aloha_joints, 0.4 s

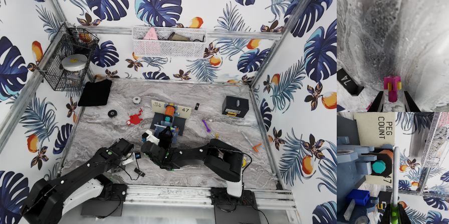R joints 71 112 61 8 78 -48, 289 14 145, 97 -19 -15, 15 -3 99, 10. L joints -32 54 21 -47 -17 42, 151 268 30, 30 16 -94, -90 -28 -34, 26. Camera -144 17 936, 56 0 -83, 3 -100 2
[-0.564, 0.941, 0.373, -0.817, -0.294, 0.727, 0.28, 1.231, 1.947, 1.057, 0.140, 1.362, -0.837, 0.11]

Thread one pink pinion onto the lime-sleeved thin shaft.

[-0.551, 0.945, 0.373, -0.799, -0.291, 0.733, 0.27, 1.231, 1.947, 1.057, 0.140, 1.362, -0.837, 0.00]
